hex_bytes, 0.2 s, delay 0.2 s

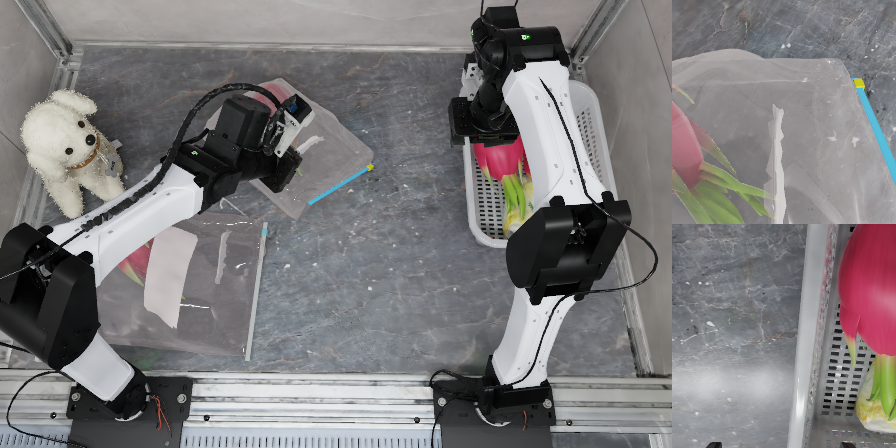R 234 728 453, 0 100 9, 100 0 3, 53. L -69 769 449, 46 72 52, 73 3 -69, 2. Camera 909, 1 92 38, 100 -1 0

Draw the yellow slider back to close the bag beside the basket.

7FC71D8578B389773E96280B7FA7FE80A80D808FFF
